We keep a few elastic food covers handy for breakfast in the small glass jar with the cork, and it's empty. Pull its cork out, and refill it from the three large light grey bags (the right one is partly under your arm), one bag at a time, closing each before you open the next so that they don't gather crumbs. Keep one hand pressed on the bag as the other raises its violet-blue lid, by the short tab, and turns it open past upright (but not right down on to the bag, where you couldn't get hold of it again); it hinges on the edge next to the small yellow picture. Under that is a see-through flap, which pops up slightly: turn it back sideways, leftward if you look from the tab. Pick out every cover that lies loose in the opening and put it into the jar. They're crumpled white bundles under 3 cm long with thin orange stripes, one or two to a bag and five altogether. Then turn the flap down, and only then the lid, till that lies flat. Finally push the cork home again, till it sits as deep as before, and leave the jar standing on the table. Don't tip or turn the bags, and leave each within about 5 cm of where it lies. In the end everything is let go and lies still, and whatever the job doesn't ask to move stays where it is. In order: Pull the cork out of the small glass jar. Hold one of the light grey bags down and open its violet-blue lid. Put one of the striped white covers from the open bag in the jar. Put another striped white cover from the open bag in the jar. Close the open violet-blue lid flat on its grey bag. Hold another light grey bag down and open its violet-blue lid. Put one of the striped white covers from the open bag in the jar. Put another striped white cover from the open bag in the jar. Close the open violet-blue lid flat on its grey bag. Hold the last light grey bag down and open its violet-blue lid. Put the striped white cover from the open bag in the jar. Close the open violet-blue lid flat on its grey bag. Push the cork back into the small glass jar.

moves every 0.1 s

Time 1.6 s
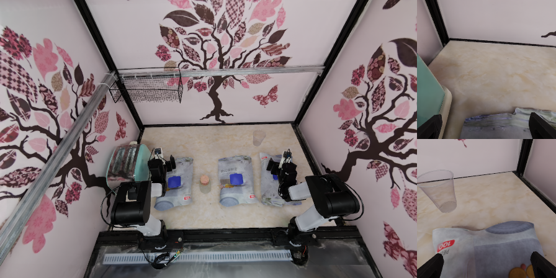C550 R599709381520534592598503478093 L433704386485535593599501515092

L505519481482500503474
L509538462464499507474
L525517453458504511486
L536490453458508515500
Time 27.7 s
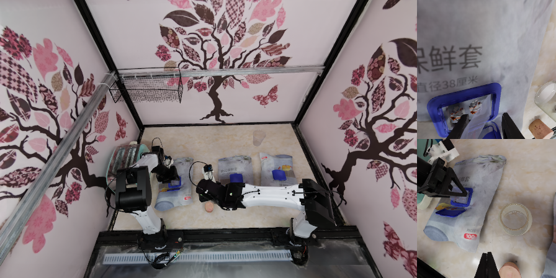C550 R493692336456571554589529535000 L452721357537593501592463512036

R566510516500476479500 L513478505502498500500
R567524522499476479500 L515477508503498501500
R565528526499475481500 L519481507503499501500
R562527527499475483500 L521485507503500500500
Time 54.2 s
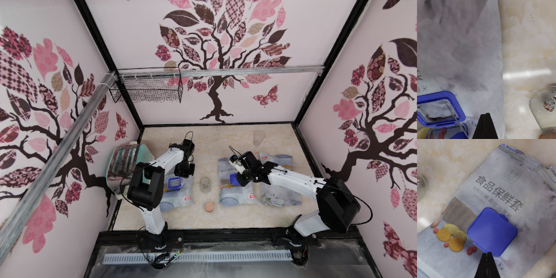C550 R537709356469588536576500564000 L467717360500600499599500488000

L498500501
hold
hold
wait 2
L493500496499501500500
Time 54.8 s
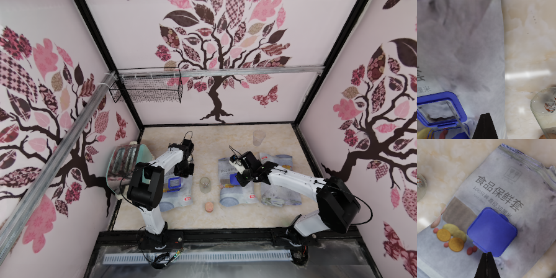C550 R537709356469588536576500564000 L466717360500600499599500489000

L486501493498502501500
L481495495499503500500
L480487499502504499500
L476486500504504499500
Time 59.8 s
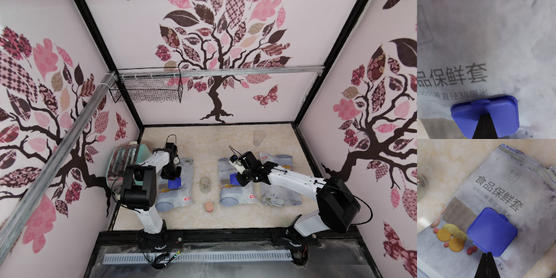C550 R537709356469588536576500564000 L449723359500600500600500490000

L502508502
L502507499
L502506498
L502506496497501499500
L502506496497501499500
L502506496497501500500
L502506497
L502506497
L502505497
L501506497
L501505497
L502505497
L502505497
R505505494495490492536 L501495494496501500500
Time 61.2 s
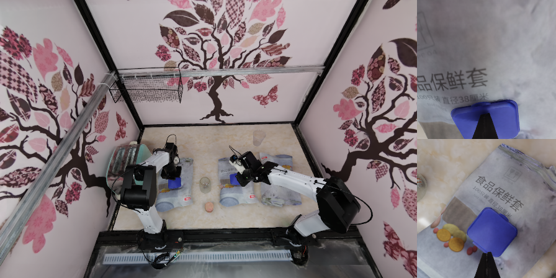C550 R537709356469588536576500565006 L449723360500600501600500490000

R510511488489480484536 L501485490494501500500
R511511493484471479523 L501476494496501500500
R510510500481466478500 L502467501500501499500
R510509501478462479500 L502472504
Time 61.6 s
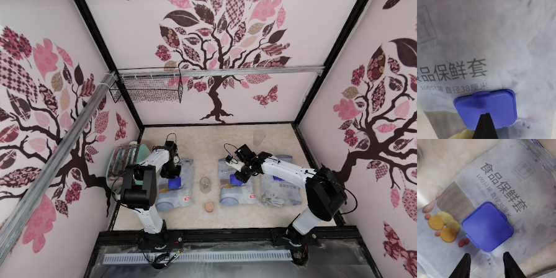C550 R538711358479596519559497581035 L449720359499600497599500490000

R511508497475460480500 L502478502
R511508494473459483500 L501483500
R513508492471459485500 L501485501
R511509495471462488500 L501485502
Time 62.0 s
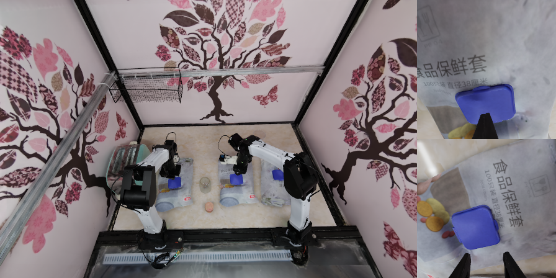C550 R538712365491600496526507596035 L448718359499600496599500489000

R508508499472466491500 L501485503503500500500
R506508498477474494500 L501487504503500500500
R506507495481481496500 L501492502
R509504486484488497500 L510494498504508498500
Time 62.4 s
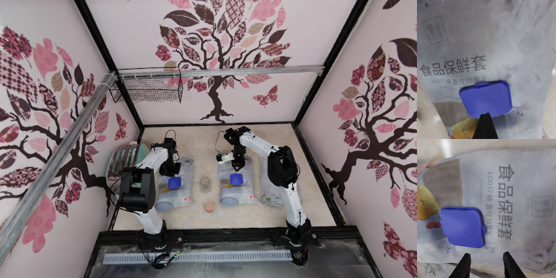C550 R537714370499598481503519598035 L449714360500600499599500489000

R508502484487493497500 L520494495507515497500
R507502484489496498500 L533487486513525496500
R506503486491498498500 L545483479516532496500
R504504488492498498500 L551480476519536497500
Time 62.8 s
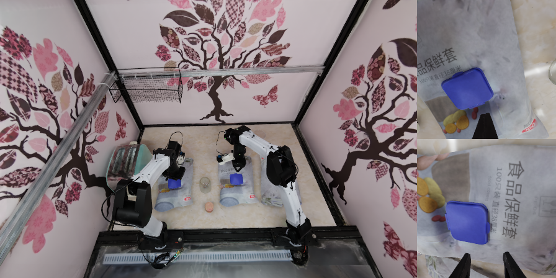C550 R538714369501597477499523597035 L458708354503599511594501465000

R504504489492499498500 L552479478521537499500
R504504491493499499500 L552480479523537501500
R503503493495500499500 L551481480524536504500
R502500496 L551479483526535506500
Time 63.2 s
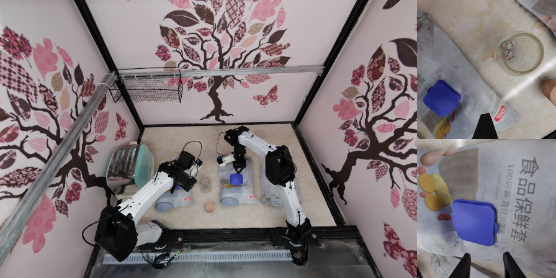C550 R539715367502596472498528596035 L474701345512595528575509434000

R501499498 L552477486529533507500
L556478491532533507500
L560478494534532506500
L563488503536531507500
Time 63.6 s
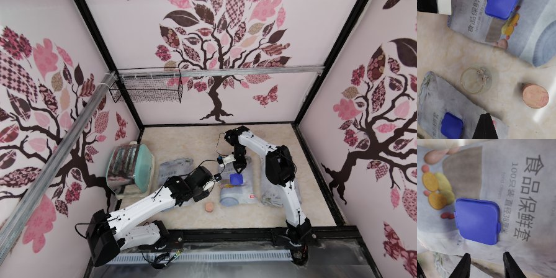C550 R539715366502596470499530596035 L495692336525584548537538415000

L565496509538529507500
L561513515537527510500
L559524518537525512500
L552530518534522512500
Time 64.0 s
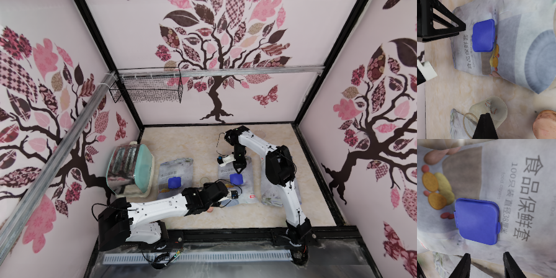C550 R539715366502596471499529596035 L511701336531572562502565424000

L549531515531520512500
L541521512525515507500
L535513510520511503500
L523508508514506499500
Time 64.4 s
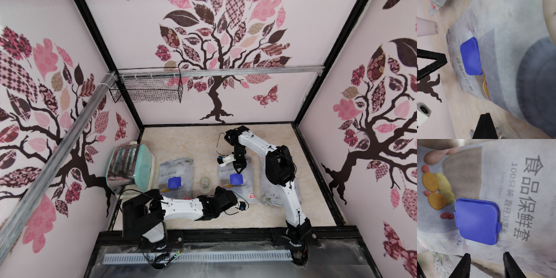C550 R539715366502596471499529596035 L522711338534563569480577440000

L514509506509503497500
L507511503506501497500
L505512502504500497500
L504511501503499497500
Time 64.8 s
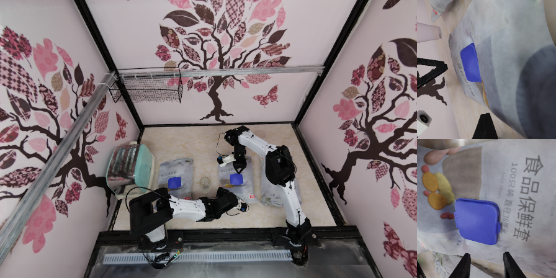C550 R539715366502596471499529596035 L523714339535560571478580443000

L503512500503499497500
L502512500503499497500
L502512500502499498500
L501511499
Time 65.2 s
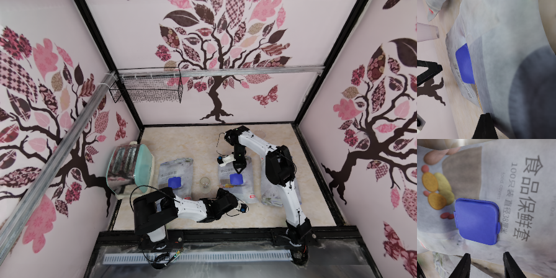C550 R539715366502596471499529596035 L523717339535560572478580444000

L501511498
L501509498
L501508498
L500508497
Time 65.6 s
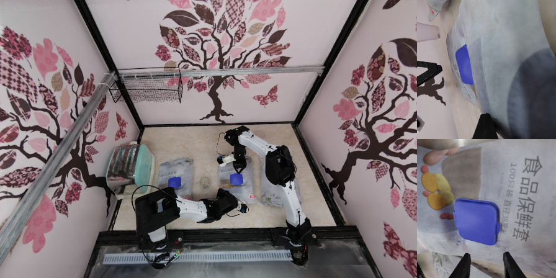C550 R539715366502596471499529596035 L524717339535559573479581445000

L500508497
L500508497
L499508497
L499507497
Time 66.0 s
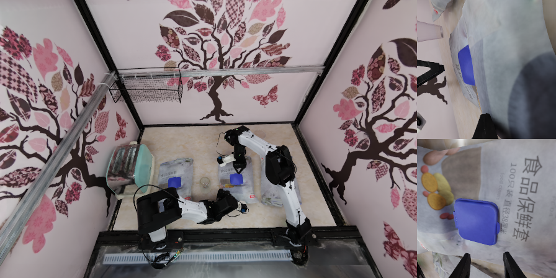C550 R539715366502596471499529596035 L524717339536556574482582447000

L498507497
L498507497498501502500
L497507497498501503500
L497506497498501503500
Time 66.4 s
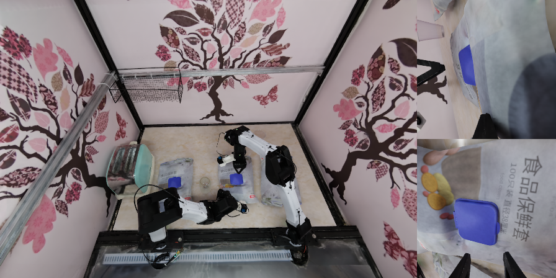C550 R539715366502596471499529596035 L524717339536556575483583447000

L497506497498501503500
L497506498498501503500
L497506498498501503500
L497506498498501503500
L498506498498501503500
L499505498
L499505498
L498505498
L498505498
L499505498
L499505498
L499505498
L499505498
L499505498
L499505498
R494510501501499501500 L498505498
R489520502 L499505498
R491524500 L499505498
R496525496 L499505498
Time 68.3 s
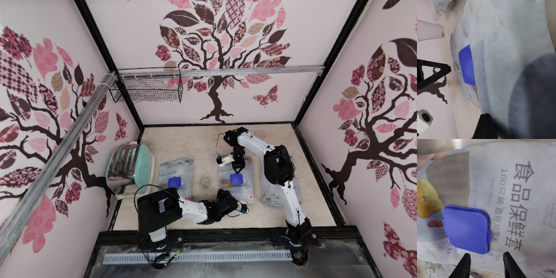C550 R538719368501596472499528596035 L524717339536556575483583447000

R498518492498500499500 L499505498
R498511492 L499505498
R497506493 L498505498
R498505493 L499505498
